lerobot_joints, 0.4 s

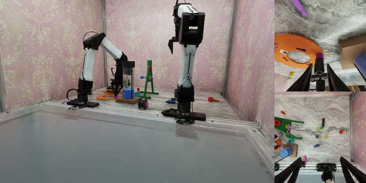R joints 17 80 108 -93 7 16, 258 -246 328, 42 0 -91, -1 -100 -1, 94. L joints -26 102 68 -69 -1 1, 228 192 50, -20 12 -97, -46 -89 -1, 36. Camera -796 -343 273, 92 33 -19, 34 -94 0
{"right_j1.pos": 17.1, "right_j2.pos": 79.7, "right_j3.pos": 108.2, "right_j4.pos": -93.2, "right_j5.pos": 7.1, "right_j6.pos": 16.3, "right_grip.pos": 100, "left_j1.pos": -26.4, "left_j2.pos": 102.0, "left_j3.pos": 67.8, "left_j4.pos": -68.6, "left_j5.pos": -0.9, "left_j6.pos": 0.8, "left_grip.pos": 38}

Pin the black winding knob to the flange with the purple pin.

{"right_j1.pos": 17.1, "right_j2.pos": 79.7, "right_j3.pos": 108.2, "right_j4.pos": -93.2, "right_j5.pos": 7.1, "right_j6.pos": 16.3, "right_grip.pos": 100, "left_j1.pos": -26.5, "left_j2.pos": 101.6, "left_j3.pos": 74.5, "left_j4.pos": -75.8, "left_j5.pos": -0.9, "left_j6.pos": 0.7, "left_grip.pos": 39}
